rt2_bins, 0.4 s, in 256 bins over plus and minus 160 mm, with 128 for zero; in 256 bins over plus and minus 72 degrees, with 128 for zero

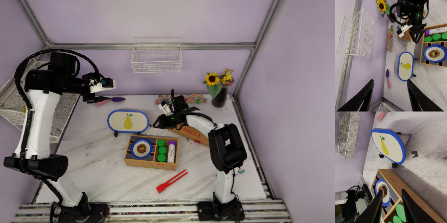R 380 -19 143, 13 76 -64, 38 -63 -68, 38. L 385 177 398, 51 -54 -67, -81 -5 -58, 64. Camera -125 -61 881, 63 -2 -77, -2 -100 0

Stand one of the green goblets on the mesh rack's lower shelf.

0 56 119 138 79 144 98 119 128 128 128 128 128 128 75
